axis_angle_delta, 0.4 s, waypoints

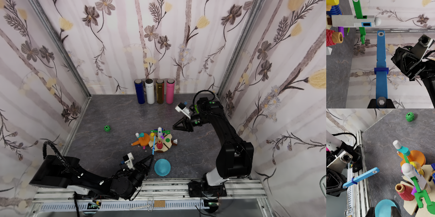R 249 -132 257, -6 90 -42, 82 -19 -54, 17. L 112 -8 194, 82 -57 3, -2 2 100, 11. Camera -141 -59 877, 64 -1 -77, -2 -100 0

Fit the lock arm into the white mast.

right position: 0.0 0.0 0.0; rotation: 0.32 0.86 -0.39 0.1
left position: 2.0 -1.4 -1.5; rotation: -0.85 -0.21 -0.49 0.9; gripper: 0.0
